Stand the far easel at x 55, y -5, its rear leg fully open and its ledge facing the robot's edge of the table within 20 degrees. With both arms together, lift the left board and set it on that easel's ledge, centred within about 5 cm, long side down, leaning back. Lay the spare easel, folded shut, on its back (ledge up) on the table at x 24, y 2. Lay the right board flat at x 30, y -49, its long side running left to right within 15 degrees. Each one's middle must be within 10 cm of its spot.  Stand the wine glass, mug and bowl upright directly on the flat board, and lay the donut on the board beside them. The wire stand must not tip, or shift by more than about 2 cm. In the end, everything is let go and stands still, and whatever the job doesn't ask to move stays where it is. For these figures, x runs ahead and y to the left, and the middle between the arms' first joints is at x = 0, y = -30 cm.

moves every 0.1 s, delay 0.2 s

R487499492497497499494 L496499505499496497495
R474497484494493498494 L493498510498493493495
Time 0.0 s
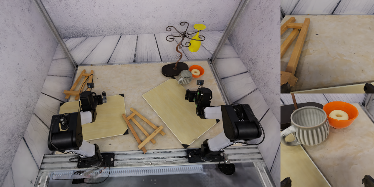C556 R586702390509547588600498490095 L422700386494543590600501506094

R464495478492491498500 L489497515497490491500
R462493474491490498494 L487495518497487489494
R465499472489491497494 L486497517497486488494
R467503471487492496500 L486500515496486488500
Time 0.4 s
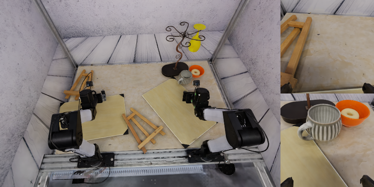C556 R576699386501550586600497501087 L420699389491545589599495512088

R467503471486493496493 L485501514495485488494
R467500473487493496493 L485501514495485487494
R467494476489493497500 L485500514496485488500
R468492476490494497494 L485501514495485488494
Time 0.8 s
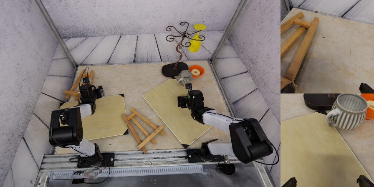C556 R566700377494560580599494512080 L418698393487549586596485523081

R468492475490494497494 L484502514495485488494
R468492475490494497500 L483501514495485488500
R468493475490494497493 L483502513495484487494
R468493475490494497493 L483503513495484487494
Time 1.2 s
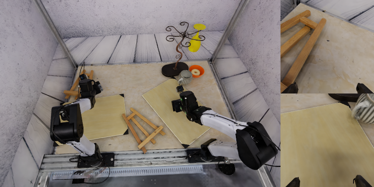C556 R553699369487568572597492524073 L415697398483553583591476535074

R469494476490494496500 L484504512495484488500
R469497476490494496494 L483505512494484488494
R470501475489494495494 L483506512494484488494
R471503475489494496500 L483506512495485488500
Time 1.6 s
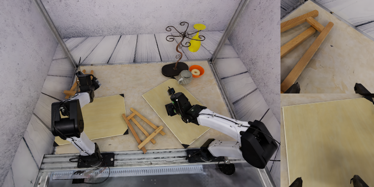C556 R541697361482575563593493536065 L411696403479558579582466547068

R470503475490494496495 L483507512495484488495
R469503474491495497495 L483508513494484488495
R468504474492495497500 L483508515494484488500
R467505474492495497500 L481510517494485488495
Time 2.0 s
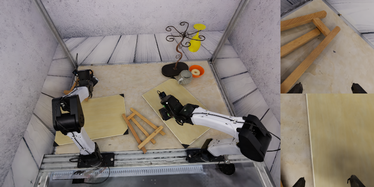C556 R530699352479582553589493545058 L408697408476563574571459557061

R467506475492495497500 L480512517494485488495
R467507476492495498500 L480514517494485489500
R467508475492495498492 L482517517493485488500
R467509474492494498492 L483517518493485488500
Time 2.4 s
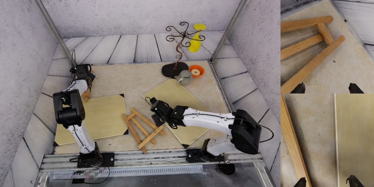C556 R519701344478587545584494553057 L403697416475568569558453567056

R466509474492494498495 L483518518493485488500
R466510473492494498495 L483519517493485488492
R468509475492495498495 L484520514493486488492
R472508477492495498500 L486520511493487489500
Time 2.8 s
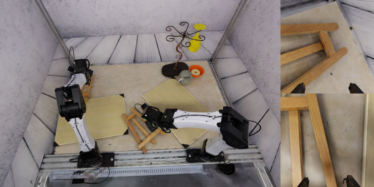C556 R509705335477590536580496560048 L398700424474573564543450575054

R477506481493496499500 L489519507494489490500
R486503487495498499500 L494516502495492493500
R493501492497499499500 L494515502495493493500
R497500496 L494514504495493493500
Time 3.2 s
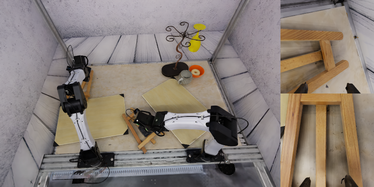C556 R500708328476593528576500565045 L394703430474577558529449581048

R498499497 L492513508496493494500
R498499498 L493514505495494494500
R498499498 L493515502495495494500
R498499498 L494515501495495494500
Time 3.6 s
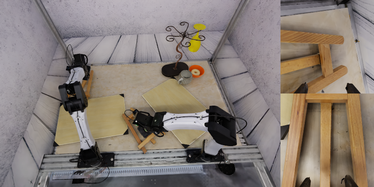C556 R499708328476593527576500566045 L393704433475578557523448582048

R499500498 L494515501495495495500
L494514502495495495500
L496514500496496496500
L497513497496497497500
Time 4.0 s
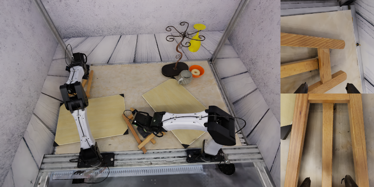C556 R499708327477593527575500566045 L391705435476580555517448584048

L498512494496498497500
L497511495496498498500
L497510496497498498500
L497509497497498499500
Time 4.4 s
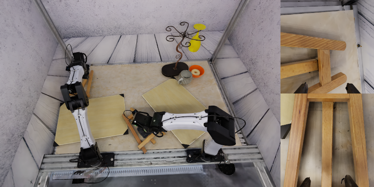C556 R499708327477594527575500566045 L391706435476581553515449585048

L497508497
L498506498
L499502499
hold
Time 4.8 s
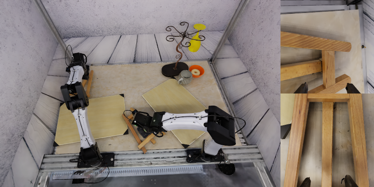C556 R499708327477594527575500566045 L390709435477583551513451586048

L500498501
hold
hold
hold
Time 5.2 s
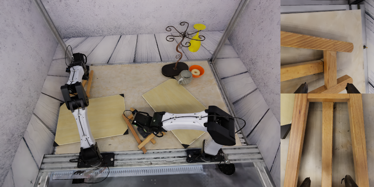C556 R499708327477594527575500566045 L390709434477583550513451586048

R498512503 L498509505500501499500
R495525505 L497518510500502498500
R494533507 L496525512500502497500
R496536507 L497529511499503497500
R499529506 L498522508499503497500
R498521506 L500514508500503498500
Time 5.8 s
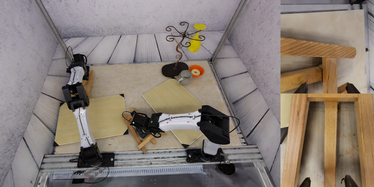C556 R497716328478594526575499566045 L389715437478584550512451586048

R500513506 L502516502498503498500
R502510505 L503517499497503498500
R504509504 L503517497496503498500
R506509502 L503517497496503498500
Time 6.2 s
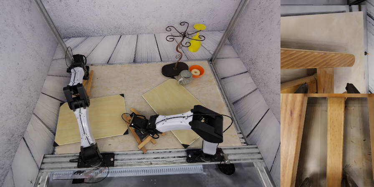C556 R495720329476593527575500566045 L388715440478582553512448585048

R507509502 L503518496496503498500
R508509502 L504518495496503498500
R508508501 L504518495496503498500
R508508501 L503518495496503498500
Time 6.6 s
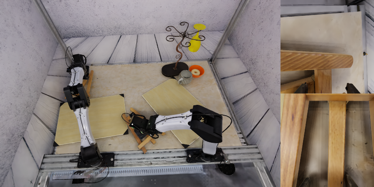C556 R494720329475593527575501566045 L387715441479582554512448584048

R509508501500499498460 L504518495496503498460
R507507501500499498460 L503518495496502498460
R506506500499499498476 L503514495496501499471
R506506500499500498483 L502511496497501499478
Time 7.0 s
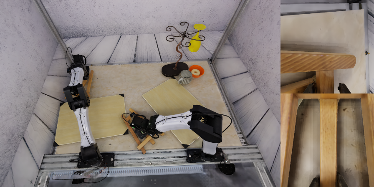C556 R494721330475593527575501566018 L388716441480582553513448585023

R506505499499500498482 L502511496497501500478
R506505499499500498482 L502511496497501500478
R507490500 L510490498501500499490
R507475500 L518469500505500498490
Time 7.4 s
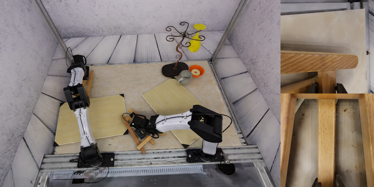C556 R494721330475593527575501566019 L388716441480582553513448585023

R508471507499497498490 L523456502509500497490
R508467513500494499490 L526443504513499496490
R504466518501491501490 L528432508517499496490
R498468514502492503490 L523433511517499497490
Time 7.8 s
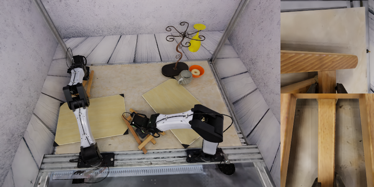C556 R497720331478594525574499567019 L389716440481582554513448584023

R494470520502487505490 L522421517522498497490
R490471516503489506490 L513423517522497497490
R488472513503492507490 L508424517521496498490
R486472508504495507490 L506429518519496498490
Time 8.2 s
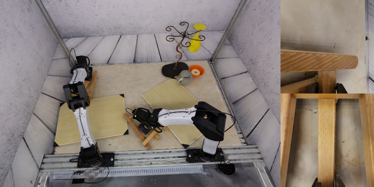C556 R501719335480596521569498573019 L396715439484581556514445583023

R488473516503490507490 L512418520523497498490
R488473516503491508490 L512419519523497498490
R487473515504493508490 L511421519522497498490
R486474510504496507490 L509424520520498498490
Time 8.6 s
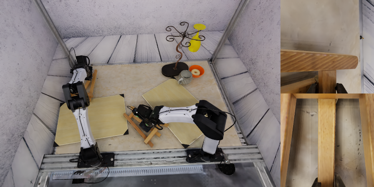C556 R502718338479596519564499577019 L397712439484579559512442581023

R484475506504497507490 L505428518519498499490
R484475505504497507490 L503429517519498500490
R484475505504498507490 L503429517519498500490
R488477510504495507490 L506426517520498500490
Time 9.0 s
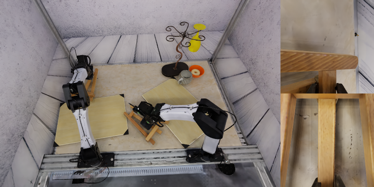C556 R502718340478596519562499579019 L399710440485578561511440579023

R495482523503489505490 L513423515523499500490
R503490534501482503490 L517428513525499499490
R506496533501484501490 L514446509521499499490
R509504534500481499490 L515451510522498499490
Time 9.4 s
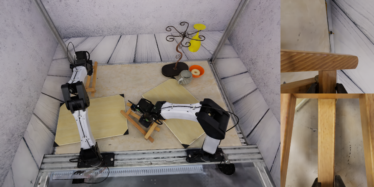C556 R499712343471594519556501583019 L402696444486567573508428568023

R509512530498477497490 L516450512524498499490
R506515520496479497490 L512453509521498500490
R509514524497478497490 L514444511524497500490
R510511526497476498490 L515436512527496500490
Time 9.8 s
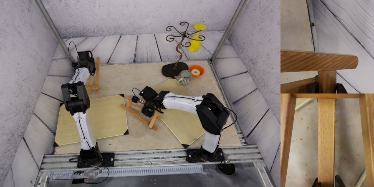C556 R501709359466593516540499591019 L410688446488554583505417555023

R507511521497479499490 L510441510524495500490
R509512525496478499490 L513440510526495500490
R511513524495475498490 L515440510528494500490
R508513518495479498490 L511447507524494500490
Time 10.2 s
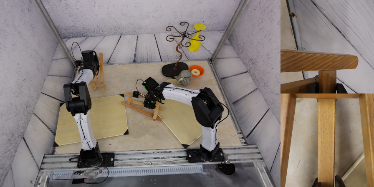C556 R503709369464593512523497597019 L416680450488540591502409540023

R509519515495481498490 L516444508527494500490
R510525509493481498490 L520441510530493499490
R506528503493486498490 L525442511532492499490
R503529496493490499490 L530448512533492498490
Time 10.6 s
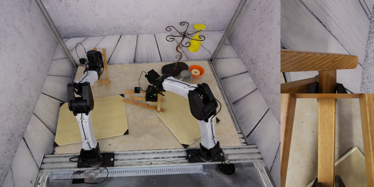C556 R504709379464593506505495600019 L424672453486523596500403523023

R505524489493495499490 L519464509526492499490
R502521489493497500490 L519475511522491499490
R503523489493499500490 L519475512521490499490
R503525490493499499490 L520469512522489499490
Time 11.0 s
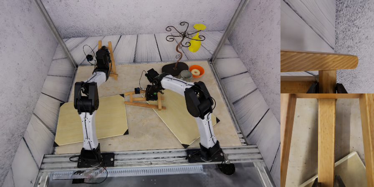C556 R504713381464593503497495600019 L437664456485501599499400501023

R503526490493500499490 L526470511518489500490
R503526490493500499490 L532473510514489501490
R503525490493500499490 L532476509511488501490
R504525490493500499490 L517481505508490501490
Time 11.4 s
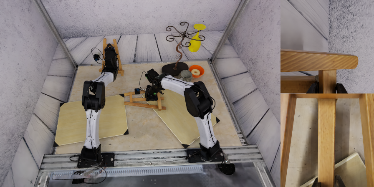C556 R504714381464593503496495600019 L445661461478489597498401489023

R504525490493500499490 L501490502504491502490
R504524489493500499514 L491496500501493502490
R504523489493500499507 L483497502501493502490
R504522490493500499505 L485496503501495502490
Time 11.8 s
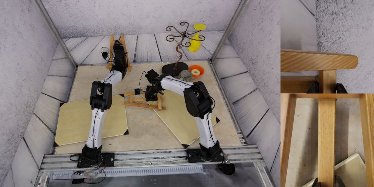C556 R504714381464593503496495600019 L456657463475483595498402482023

R505523489492500498500 L488496502501496503490
R506523488492500498500 L492496502501497502490
R506522488492500498500 L496498501
R506517491494501498500 L500498501
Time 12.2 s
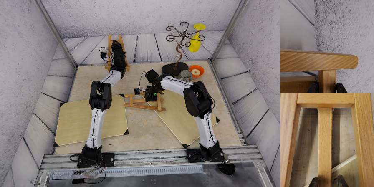C556 R504715381462593503496495600026 L452657463471482594500402482023

R504509494496501499517
R502505495497500499517
R503505496498500498510 L502499499
R503505497 L502499499
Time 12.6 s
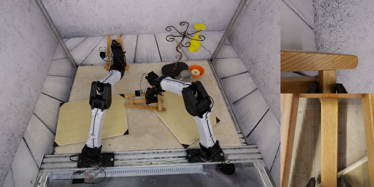C556 R505719379463593498496500600036 L451656463469482593501402481023

R503505498
R503504498
R505489498
R507474499
R508464499
R509451501
R509440504504500502500
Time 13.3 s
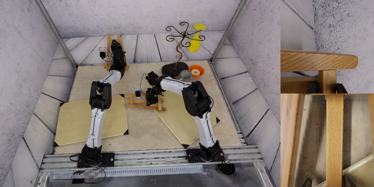C556 R506718377465594495496504600041 L451656463469482593501402481023

R508437504506500503500
R515436498507500504500
R520439492508499505500
R523446489508499505500
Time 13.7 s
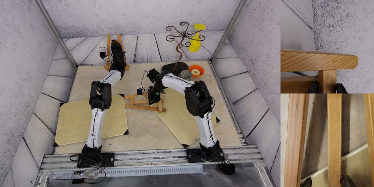C556 R510712376468594491497508600041 L451656463469481593501402481023

R517459492507499504500
R512466494507499504500
R510471495506498504500
R511471494506498504500
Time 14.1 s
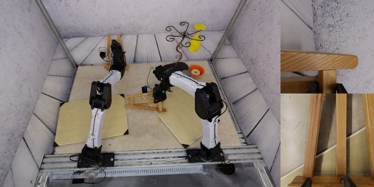C556 R517702372468594493498507600041 L451656463469481593501402481023

R510467497508499505500
R507467498508499505500
R505468498508499505500
R504471499508499505500
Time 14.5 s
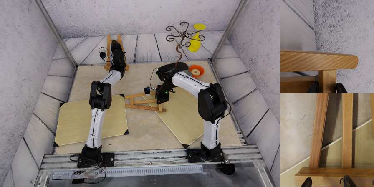C556 R522701369469595492498508600041 L451657463469482593501402481023

R505473499507499505500
R505472499507499505500
R503472501507499505500
R500473501507499505500
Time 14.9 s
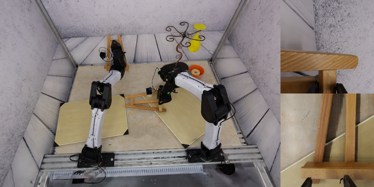C556 R524699368469595492498508600041 L451657463469482593501402481023

R498474502507499505500
R498475502507499505500
R497475503507499505500
R497475503507499505500
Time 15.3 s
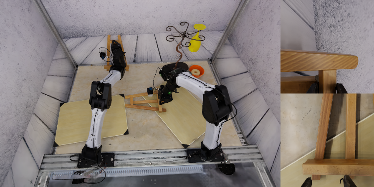C556 R525699368469595492498508600041 L451657463469482593501402481023

R497477503507499505500
R497484503505499504500
R498492502502500503500
R499500502
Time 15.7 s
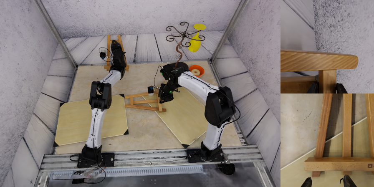C556 R525693368466594496497503600041 L451657463469482593501402481023

R499502502
R499502501
R499502501
R499502501
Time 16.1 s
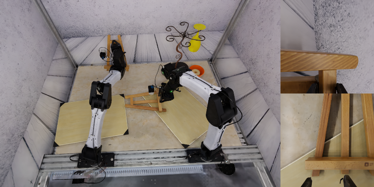C556 R525692368464593497497502600041 L451657463470482593501402481023

R499502501
R499502501
R499502501
R499502501
R499502500
R500502500
R500502500 L499511500495500500490
R500502500 L500524499489500500490
R500502500 L500533497484500500490
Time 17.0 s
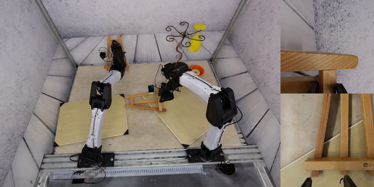C556 R524692368464593498497501600041 L451657463470482594501402481023

L500533494480500500490
L498516481479499500490
L498517470474499501490
L500518463473499501490
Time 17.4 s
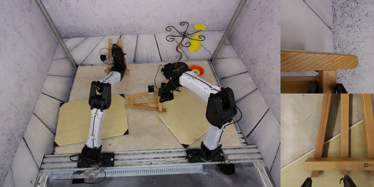C556 R524692368464593497497502600041 L451664462470493595501400493023

L502519460474499501490
L502520459477499501490
L501520458480499501490
L499519457485498501490
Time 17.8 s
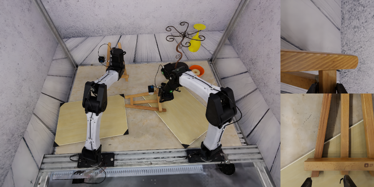C556 R524692368464593497497502600041 L451665452471513595500401514023

L498518457488498502490
L498521459491498502490
L497524462494498503490
L496526467497497503490
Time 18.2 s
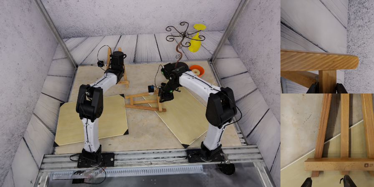C556 R524692368464593497497502600041 L452666439472522594498403522023

L496528471498497504490
L497524481496497504490
L497520489495497504490
L497518495494497504540
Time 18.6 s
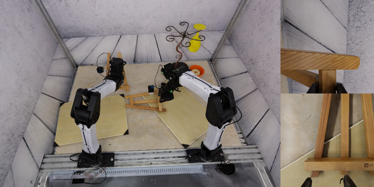C556 R524692368464593497497502600042 L453667429473519594497402519022

L497518496493498504540
L497518496493498504537
L497518496494498504508
L497517496494497504500
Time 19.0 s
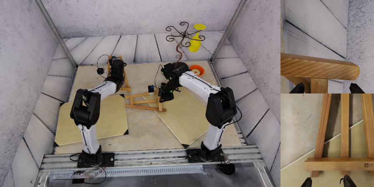C556 R524692368464593497497502600042 L453668428472519594497402519062

L497517496494498504500
L497514497495498504500
L497511498496499503500
R498498496495504502500 L501504489497499502500
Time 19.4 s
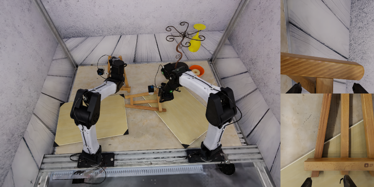C556 R524692368464593497497502600042 L453669427471521593498402521065

R497495492490509505500 L505498480
R496493490487512507500 L509490468
R496491489486514508500 L511477461
R497491490487513508500 L509471463504499497500
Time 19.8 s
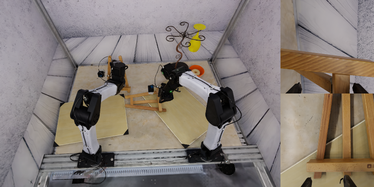C556 R524692367461592493502508600042 L454674422470526592502404528065

R496491489485514509500 L507476462502500499500
R496490487484515510500 L506485461499501501500
R497492488487512508500 L502493471
R496492485485513508500 L501498475494504504500
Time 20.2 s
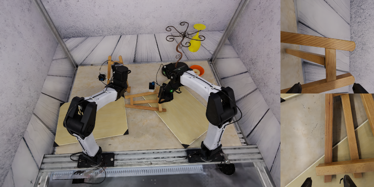C556 R523691365455588488512519597042 L458668411472524593503404526065

R496491483484514509500 L500503477490508508500
R496489482482516510505 L500508472485511512505
R496486482482517511505 L503509469483514513505
R494483484483518512505 L506511469482516514505
